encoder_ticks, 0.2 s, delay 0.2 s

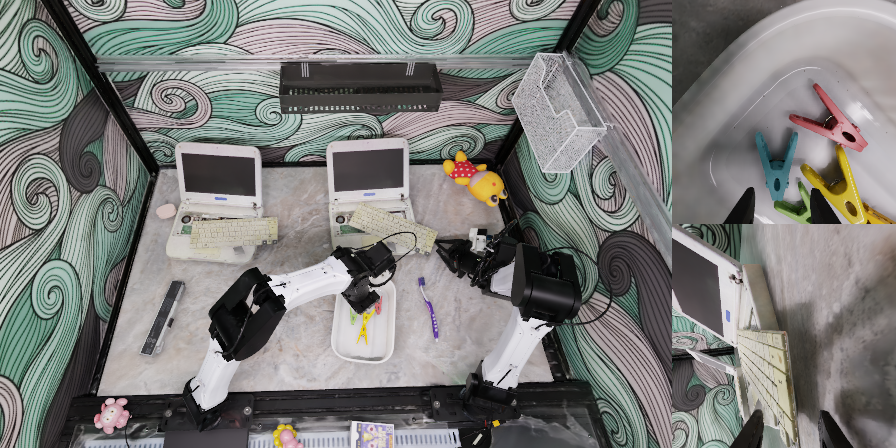R joints -17 116 39 37 -51 53, 408 -294 31, 69 60 -40, -25 -32 -91, 34. L joints -55 121 89 -47 0 0, 253 -54 42, 11 -15 -98, -82 -58 0, 33. Camera -111 33 987, 53 -3 -84, -3 -100 1
1855,3367,2491,2464,1466,2648,34,1426,3422,3056,1508,2050,2047,33

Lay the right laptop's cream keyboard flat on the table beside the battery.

1855,3367,2491,2464,1466,2648,34,1425,3383,3170,1367,2051,2048,34
